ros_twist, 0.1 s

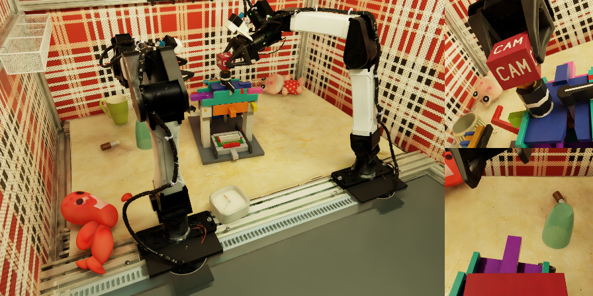R 356 14 309, -1 92 -40, 100 1 1, 44. L 334 154 312, 16 -98 -9, -89 -10 -45, 50. Camera -517 394 640, 75 -32 -58, -39 -92 0

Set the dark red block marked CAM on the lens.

right_twist: {linear: {x: 0.005, y: -0.001, z: -0.013}, angular: {x: 0.00, y: 0.00, z: 0.00}}
right_gripper: {position: 0.000}
left_twist: {linear: {x: 0.000, y: 0.000, z: 0.000}, angular: {x: 0.00, y: 0.00, z: 0.00}}
left_gripper: {position: 0.050}
